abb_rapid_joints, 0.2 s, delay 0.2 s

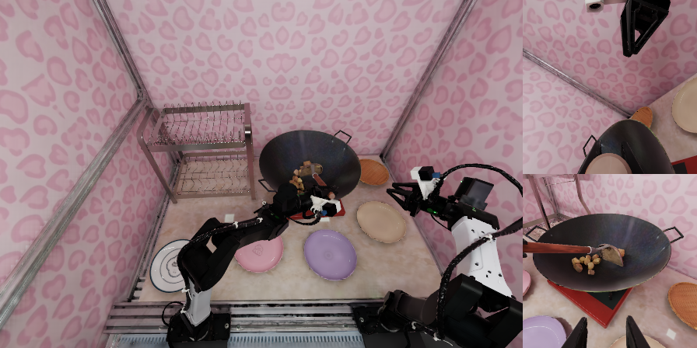R joints -37 71 61 -36 -68 -43, 319 -347 290, 75 59 -28, 62 -79 -2, 30. L joints -48 110 70 44 25 55, 332 -157 280, 31 -95 7, -51 -23 -83, 18. Camera -96 80 871, 66 0 -75, -3 -100 -3
T_ROB_R: MoveAbsJ [-36.5,70.7,60.6,-35.7,-67.6,-42.8], vmax, fine, tool0;
T_ROB_R: g_MoveTo 30.2;
T_ROB_L: MoveAbsJ [-47.8,109.7,70.0,44.3,24.7,54.8], vmax, fine, tool0;
T_ROB_L: g_MoveTo 18.4;

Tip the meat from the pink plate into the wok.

T_ROB_R: g_MoveTo 31.1;
T_ROB_L: MoveAbsJ [-50.1,102.8,79.0,18.7,19.0,55.3], vmax, fine, tool0;
T_ROB_L: g_MoveTo 0.0;
